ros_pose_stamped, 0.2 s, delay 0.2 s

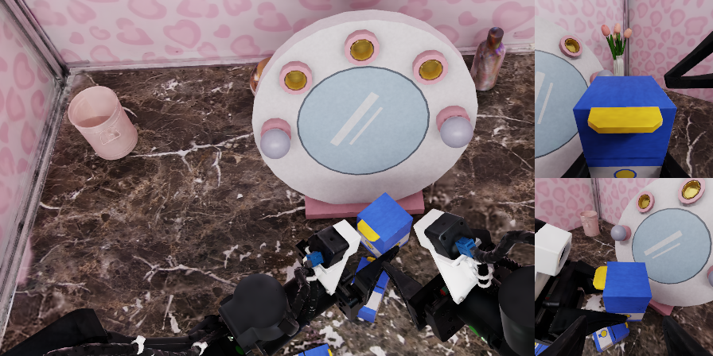R 244 -70 227, 71 61 -36, 67 -74 4, 70. L 276 -27 179, 67 -74 -1, -74 -67 0, 46. Camera 4 1 856, 47 15 -87, 7 -99 -13
right_pose: {position: {x: 0.2439, y: -0.0696, z: 0.2274}, orientation: {x: -0.766, y: -0.306, z: -0.534, w: 0.185}}
right_gripper: {position: 0.0697}
left_pose: {position: {x: 0.2761, y: -0.0274, z: 0.1794}, orientation: {x: 0.648, y: -0.289, z: 0.644, w: 0.287}}
left_gripper: {position: 0.0463}

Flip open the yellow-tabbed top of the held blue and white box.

right_pose: {position: {x: 0.2659, y: -0.0499, z: 0.2292}, orientation: {x: -0.741, y: -0.351, z: -0.561, w: 0.117}}
right_gripper: {position: 0.0710}
left_pose: {position: {x: 0.2762, y: -0.0269, z: 0.1791}, orientation: {x: 0.647, y: -0.290, z: 0.643, w: 0.288}}
left_gripper: {position: 0.0444}
